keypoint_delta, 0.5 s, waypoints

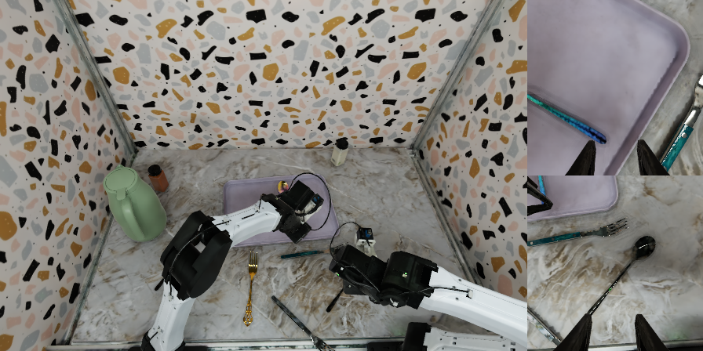R 236 732 278, 3 89 46, 100 -1 -6, 39. L 111 823 459, 33 90 29, 62 2 -78, 40. Camera 875, 0 77 64, 100 0 0

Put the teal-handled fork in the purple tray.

R500500500496500501505500500 L524507473510492431568493465
